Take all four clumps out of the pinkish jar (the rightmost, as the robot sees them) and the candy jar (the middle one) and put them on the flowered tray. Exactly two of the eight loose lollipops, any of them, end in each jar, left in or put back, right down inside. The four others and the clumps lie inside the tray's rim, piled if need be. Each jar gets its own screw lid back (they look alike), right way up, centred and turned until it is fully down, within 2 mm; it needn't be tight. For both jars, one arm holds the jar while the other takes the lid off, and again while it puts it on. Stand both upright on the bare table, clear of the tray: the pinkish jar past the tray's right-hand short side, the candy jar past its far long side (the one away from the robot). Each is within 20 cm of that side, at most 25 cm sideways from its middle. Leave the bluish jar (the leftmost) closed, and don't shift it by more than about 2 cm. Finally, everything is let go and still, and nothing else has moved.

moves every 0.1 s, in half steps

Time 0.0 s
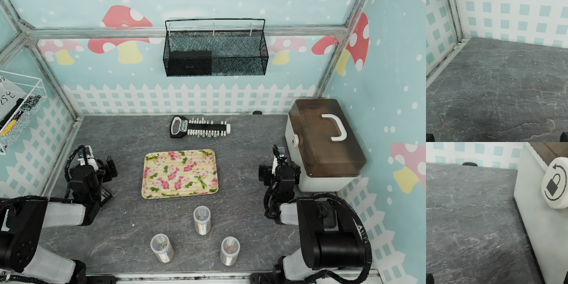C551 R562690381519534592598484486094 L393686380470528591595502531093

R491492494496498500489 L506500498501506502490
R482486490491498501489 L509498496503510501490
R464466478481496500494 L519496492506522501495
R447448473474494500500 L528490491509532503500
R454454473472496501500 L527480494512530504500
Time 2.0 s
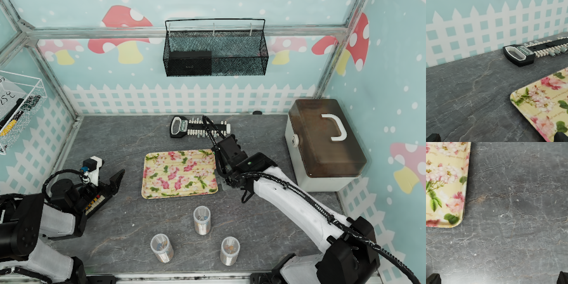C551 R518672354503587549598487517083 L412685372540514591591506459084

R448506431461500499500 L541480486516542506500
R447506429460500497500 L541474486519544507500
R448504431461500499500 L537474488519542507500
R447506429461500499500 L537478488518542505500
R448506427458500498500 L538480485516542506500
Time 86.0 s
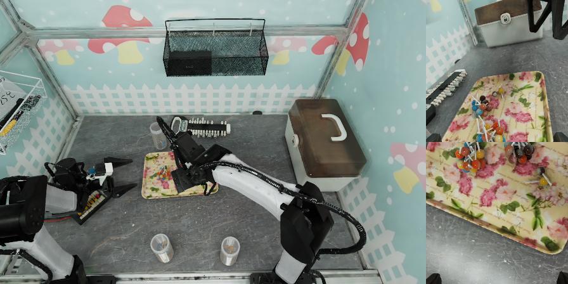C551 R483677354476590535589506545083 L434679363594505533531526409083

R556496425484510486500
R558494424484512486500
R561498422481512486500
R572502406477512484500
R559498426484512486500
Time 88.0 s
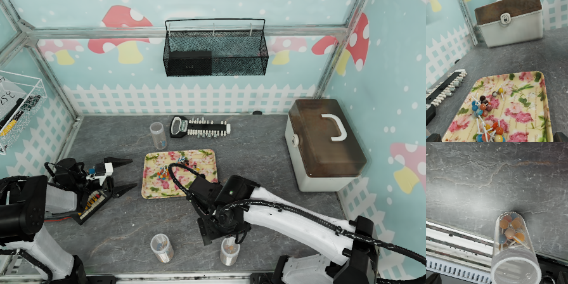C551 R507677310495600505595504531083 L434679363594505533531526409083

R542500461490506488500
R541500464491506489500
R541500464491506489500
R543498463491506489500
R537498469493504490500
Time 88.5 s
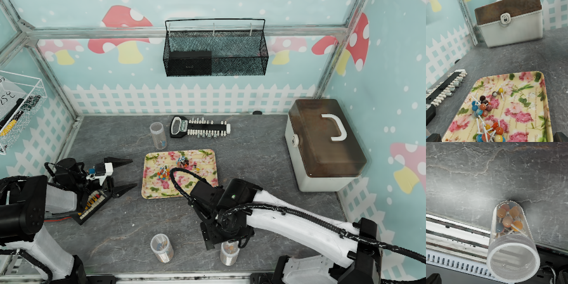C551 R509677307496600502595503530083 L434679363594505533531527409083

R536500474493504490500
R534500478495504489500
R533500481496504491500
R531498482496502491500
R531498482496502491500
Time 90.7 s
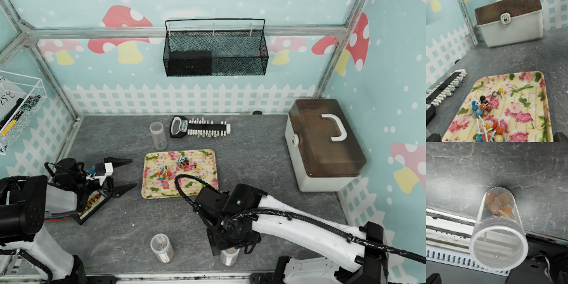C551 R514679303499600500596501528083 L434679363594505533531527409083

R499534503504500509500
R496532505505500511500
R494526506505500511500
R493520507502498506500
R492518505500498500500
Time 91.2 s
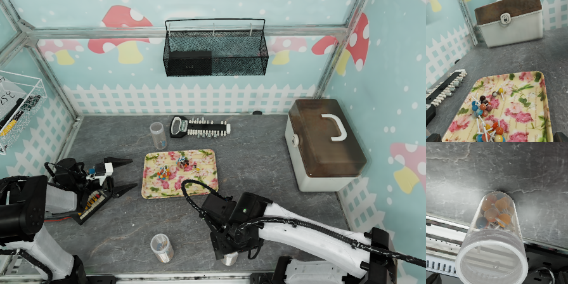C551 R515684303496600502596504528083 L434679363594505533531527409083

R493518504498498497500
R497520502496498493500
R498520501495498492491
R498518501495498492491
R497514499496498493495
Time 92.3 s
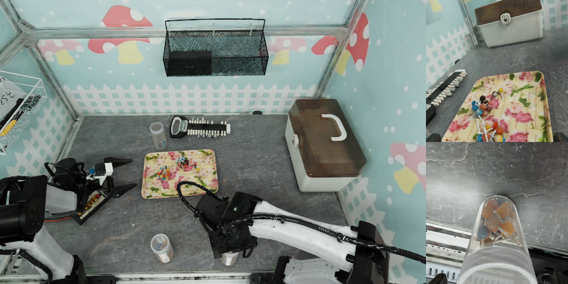C551 R514687304500600500596500528074 L434679363594505533531527409083

hold
hold
hold
R500502500498500501471
R500500500498500501471
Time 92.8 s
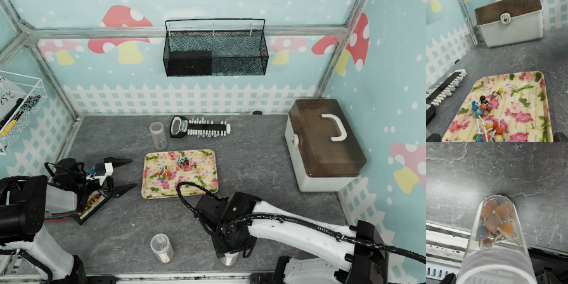C551 R514688304500600500596500529058 L434679363594505533531527409083

R500500500498500501485
R499500498498500501491
R499500498498500501491
R499500498500500500491
R499486498
R499470498
R491438508499500503490
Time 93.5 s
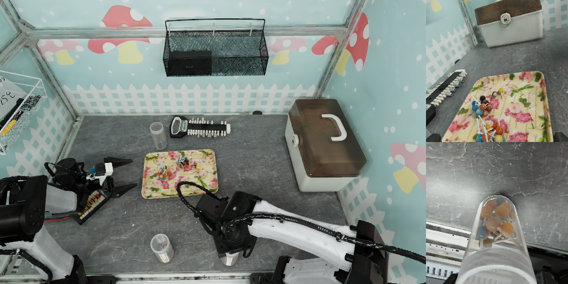C551 R514686304501600500596499529056 L434679363594505533531527409083

R483408518500502507490
R467420538500500514490
R459446548498500518490
R454472554496496519490
R441476560496494524490
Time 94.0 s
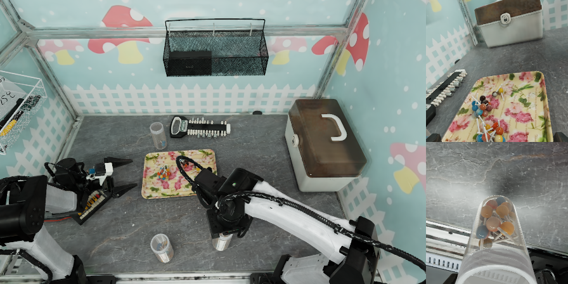C551 R509676313493600499596507526056 L434679363594505533531527409083

R430472565501494531490
R421470570503494534490
R439474549504494528490
R437474550504494528490
R435472554503494531490
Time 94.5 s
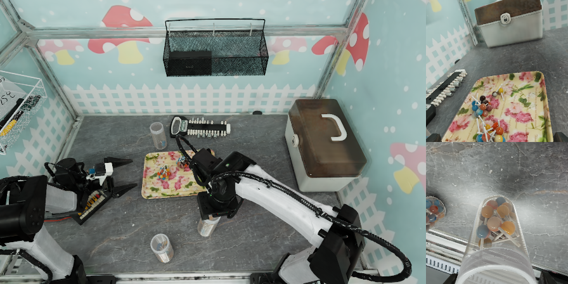C551 R499674324481598497595519526056 L434679363594505533531527409083

R424468571503496534490
R438472555504496528490
R434472552505494530490
R431472555505494533490
R421468570504496536490
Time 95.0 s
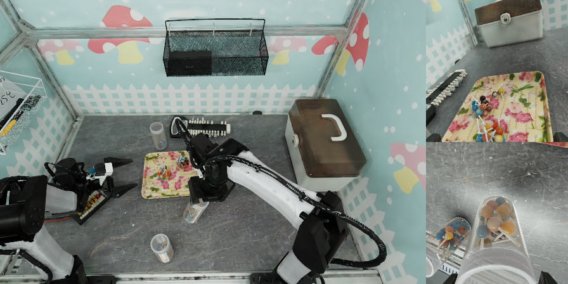C551 R490673335469595496591531526056 L434679363594505533531527409083

R436472556505498530490
R434470557505496530490
R430468557505496533490
R418466572505496537490
R436470556506496532490
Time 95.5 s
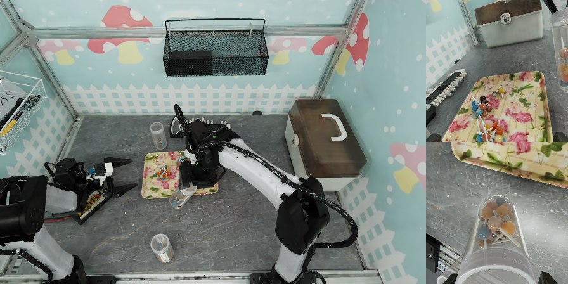C551 R481673346457590496587543525056 L434679363594505533531527409083

R435468554506496532490
R428464558506496534490
R419462574506496539490
R434468560506496532490
R440468551505496530490
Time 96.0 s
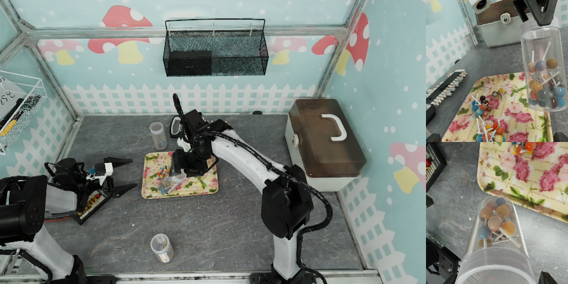C551 R472673356446584496581553524056 L434679363594505533531527409083

R443464544507496529490
R441462545507496529490
R447466544506498527490
R453468538505498526490
R459468532505498523490
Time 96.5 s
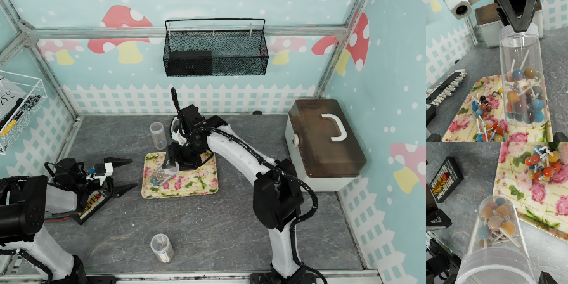C551 R466672363439579496576560525056 L434679363594505533531527409083

R461466528504498521490
R462466527504498521490
R464466526504498521490
R466468525503500519490
R466468525505500518490
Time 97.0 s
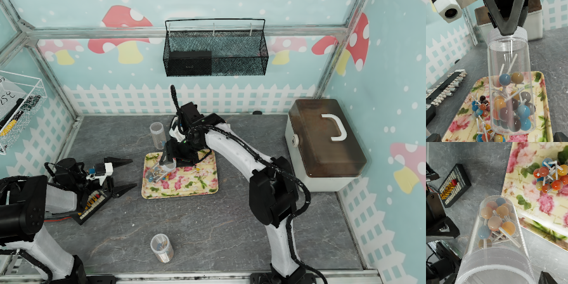C551 R463672366436577496573563526056 L434679363594505533531527409083

R470468520505500518490
R474468515505500516490
R477470512504500514490
R478470510504498514490
R478470510504498514490
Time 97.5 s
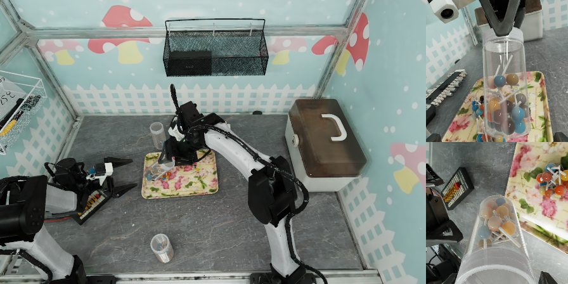C551 R462671367434575496572564526056 L434679363594505533531527409083

R479470511504498514490
R482474509503500512490
R487484506503500508490
R494494502
R498496501
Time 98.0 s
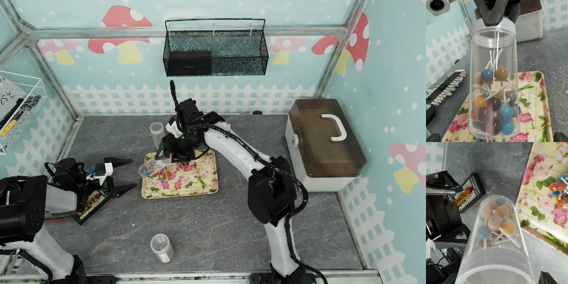C551 R459668368430572498569568527056 L434679363594505533531527409083

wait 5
L510500505
L523500509
L549500521
L570502531499498498500
L557506532496494498500
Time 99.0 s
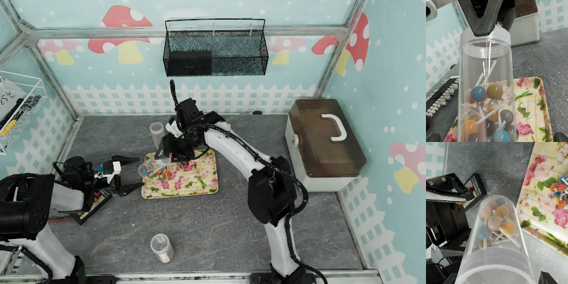C551 R459668368430572498568568527056 L442678364595504530527528408083

L547506536496492498500
L540504536498490497500
L531504533499490498500
L527506523497492499500
L520506520497492499500
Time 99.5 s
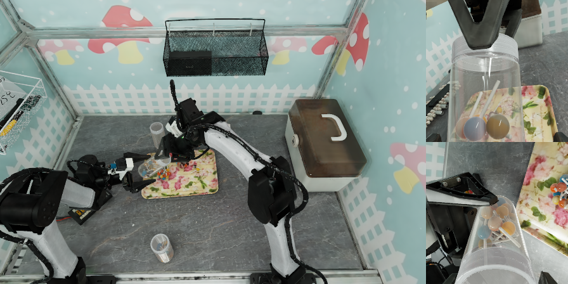C551 R459668368430572498568568527056 L449678368595504531529528408083

L512506518497494499482
L508508516496494500482
L505512511494496499490
L504512509494496499500
L504512507494496499500
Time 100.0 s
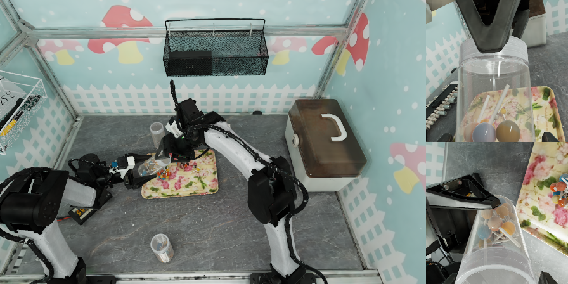C551 R459668368430572497569568527056 L449678369595504532530528409066

L504510507
L503508505497498499460
L502506503498498501460
L499502503500498500460
L499502503498498501460
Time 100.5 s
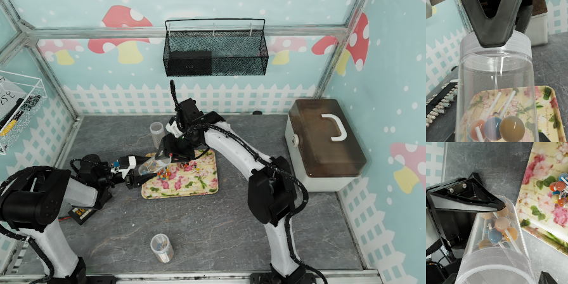C551 R459668368430572497569567527056 L450679369594504533531527409055

L499502503498498501460
R498500501527472501490
R498500501554446503490
R498500501576422503490
R500500500588410503490
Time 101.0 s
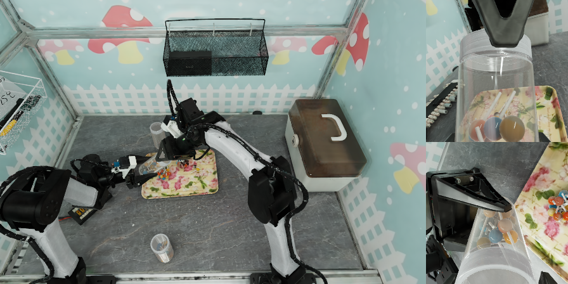C551 R460668368431572498559559556056 L450679370594504533531527409055

R499500498595404503490
R499498498598402503490
R499496498598402503490
R499496498598400503490
R499496498599400505490
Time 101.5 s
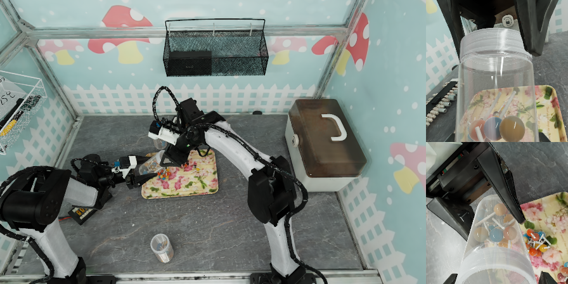C551 R460668369431572498512513598056 L450679370594504533531526409055

R499494498599400505490
R500492496572426504490
R500490493545452504490 L502494496
R505484492522474505490 L501494497506502498490
R510478493511486502490 L501494497
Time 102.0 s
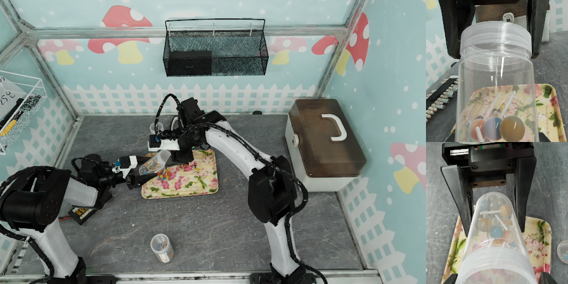C551 R461668370431572499476478595056 L450680370594505534532525408055

R513474491504492502490 L501494497
R511476488499494503490 L501496497
R513478487
R516478487
R518476488 L502502496
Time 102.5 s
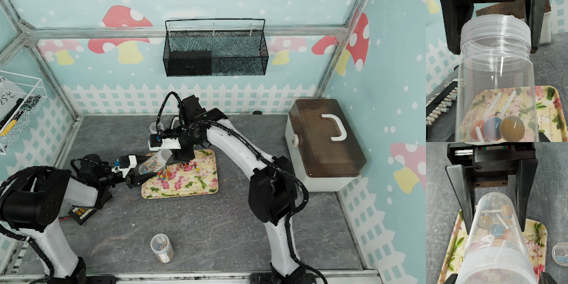C551 R462666370431572499473476593056 L450679370594504534532527409055

R520476487 L502504496
R516480487 L501504497
R512482485 L499506498
R508480483 L501504497
R508480483 L501502497
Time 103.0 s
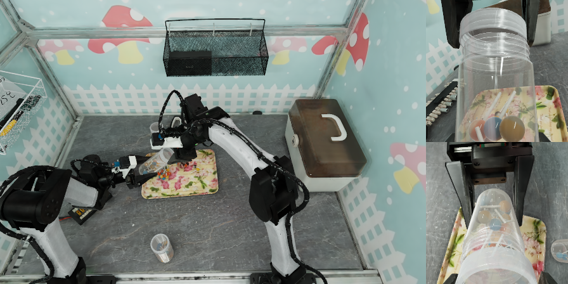C551 R463666370431572499473476593056 L450679370594504534532527409055

R508482483
R507484486
R505488490
R503498493
R501508497
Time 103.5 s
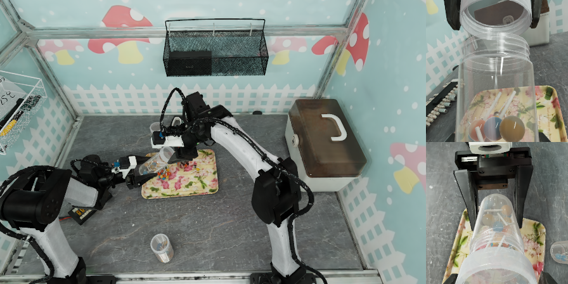C551 R464662368430571498473476593056 L450679370594504534532527409055

R500510500
R500510500
R500508500
R500508500
R500508500
R500508500
R500508500
R498506501
R498504501
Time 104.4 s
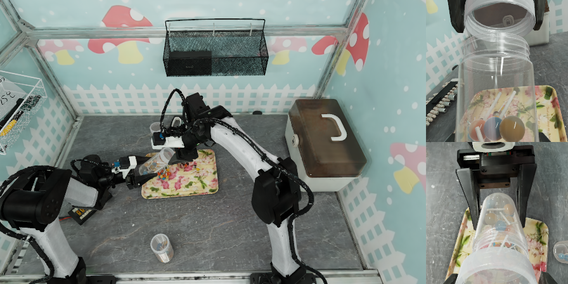C551 R464663368430571497473477594056 L450679370594504534532526409055

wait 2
R513508501502500496490
R527514501502500492490
R553522501502500484490
R577524500505502478490
R584526498504502473490
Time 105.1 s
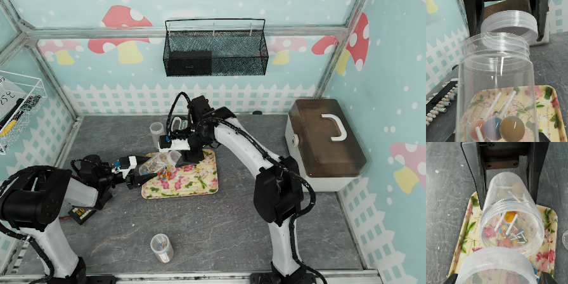C551 R471668368435576496472481594056 L450680370594504534532526409055

R591524493506500472490
R591522493508498471490
R597528492505498468490
R574520493505498475490
R573522491506498472490 L506504501498500504490
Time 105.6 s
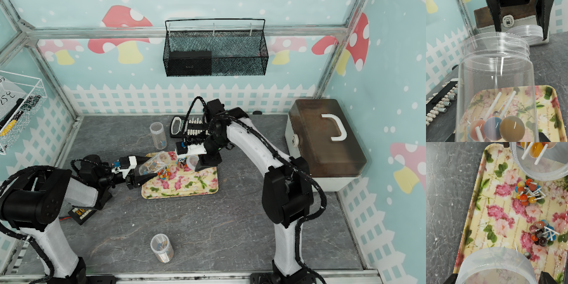C551 R486674368446584497470484594056 L450680370594504534532526409055

R577528490506496472490 L511508502495500508490
R590532492505498468490 L514508503495500510490
R572522494505498475490 L512500507501500509490
R572526494504498473490 L518506510499500513490
R576530492505496471490 L526518511494500520490
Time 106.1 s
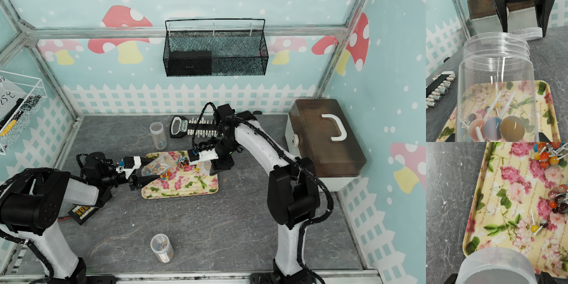C551 R498681368458591498468487594056 L453682369594511531528522407055

R587540491505498468490 L535526510489500526490
R569526493504498473490 L525520510493498522490
R569530496505498475490 L524528508489498524490
R568534499506496472490 L526538507487498528490
R580548496505498468490 L534536509485498531490
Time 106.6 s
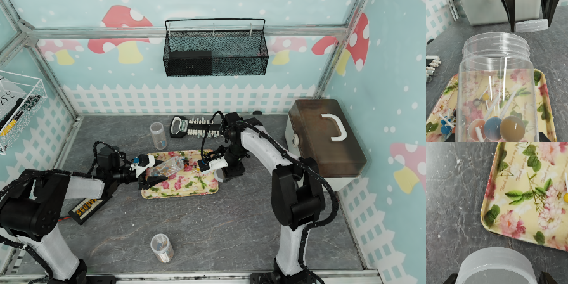C551 R510690366471596497465493594056 L460687370593526528524517404055

R562532500507498474490 L526526507490500525490
R563534502507498474490 L523530506489500526490
R564536504509496473490 L525534505487500528490
R575548502508496468490 L532538508485500531490
R562534503507498474490 L527534504487500525490
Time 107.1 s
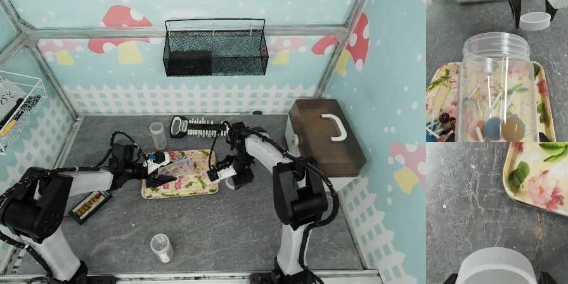C551 R521700364485599497465498593056 L467690371588541523519513403055

R558536505507498474490 L525550503484500530490
R559544507507496474490 L528558503478500533490
R560550501504498473490 L530554506480500535490
R550550503505498478490 L535552503478502540490
R535550506504498483490 L535556499474502545490
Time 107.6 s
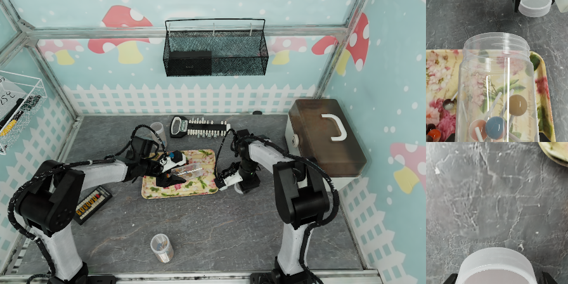C551 R529708365495600500464498593056 L476697373579559516516506401055

R524548504501498487490 L523550499476502551490
R518544502500498488490 L511544495478500557490
R516530502498498489490 L491532489479498556490
R514518500498498489490 L480526487483498554490
R515512497496498491522 L463526483485498543490
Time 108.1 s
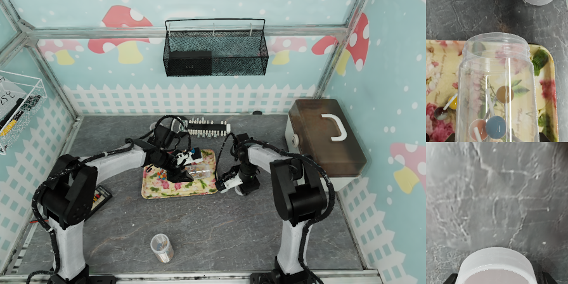C551 R530713366496600502464497593058 L481698374560579510515501401055

R516510495496498491522 L454528480488500534490
R515510493496498491515 L449526480490500525490
R515510493496498491500 L454518487494502520490
R513496494496498493500 L453508494496502517490
R510480493497500495500 L455502496497502514490
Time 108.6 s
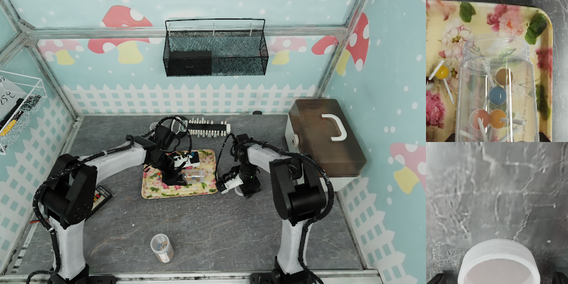C551 R531714365499600501463499593076 L474702371550587506515498401055

R503456493496510498500 L455498496499502513490
R499438498499518498500 L462494496500502512490
R497432502502520499500 L469490496501502509490
R494436499502532499500 L468486495501502509490
R492440495502542499500 L465482497501502509490
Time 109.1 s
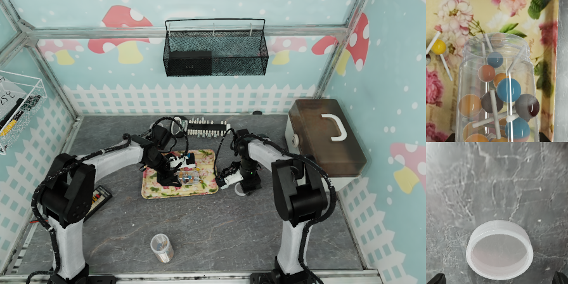C551 R532708366501600499472501596076 L469703371545589504515497401055

R492452495503536501500 L469482496503502508490
R490454495503536501460 L470480498503502508490
R488456496503534501460 L472480497502502506490
R487454499504534502477 L469482496502502506490
R488456500506528501500 L469482496502502506490
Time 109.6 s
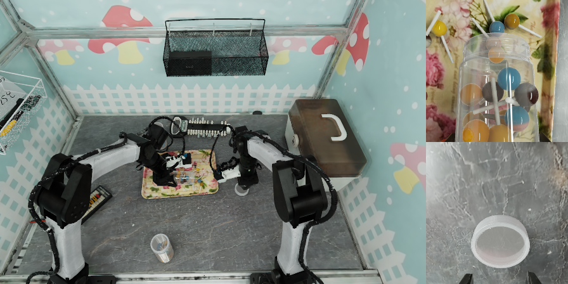C551 R531704365501600498491503600035 L465703371542591504515497401055

R491460501506522501500 L470482498503502508490
R491462501506518501500 L471482495503504508490
R492466503506514501500 L475484495502504506490
R492468503506510501500 L479484497
R492470503507508503500 L484484498
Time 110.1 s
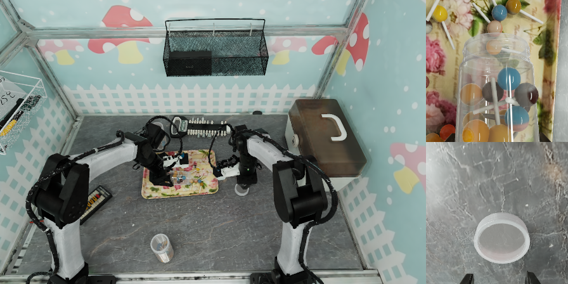C551 R530703365501600497499503600035 L462702371540592503515497401055

R492470503507506503500 L489484498
R492470503507504503500 L489482498
R493474504507502503500 L490482499
R495484503 L492484498
R497496499 L494490502
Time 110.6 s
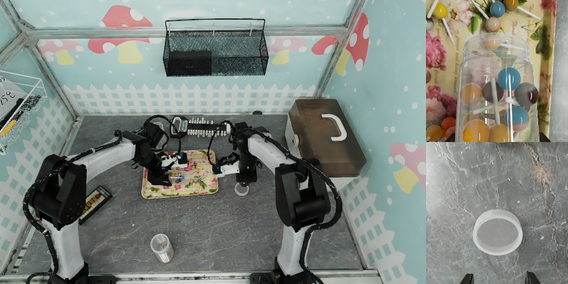C551 R530699365500600500501500600035 L461700370539592504514498401055

L498496501
hold
hold
hold
R500502500500500500494 L488498496502510499490
R500502500500500500494 L474500489504520500490
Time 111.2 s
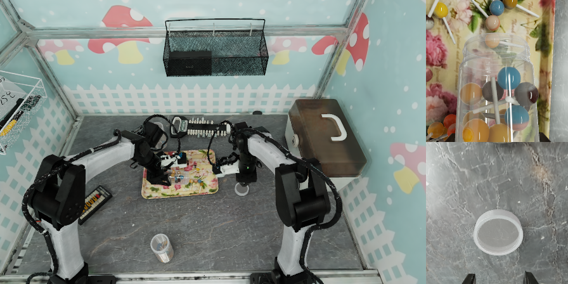C551 R530699365500600500501500600031 L460700370539592504512499401055

L446500483503516498490
L424502475499510498490
L426508470494506499490
L428516466489498505490
L431522459485494510490
